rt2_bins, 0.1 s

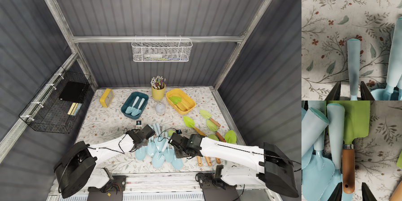R 146 -121 54, 19 1 -98, 13 -99 2, 34. L 235 135 44, 44 6 -90, 4 -100 -4, 33. Camera -49 60 799, 63 -1 -78, -2 -100 -1

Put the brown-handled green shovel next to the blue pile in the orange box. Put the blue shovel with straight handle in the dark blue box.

0 128 128 126 129 129 128 163 128 129 126 128 128 128 162
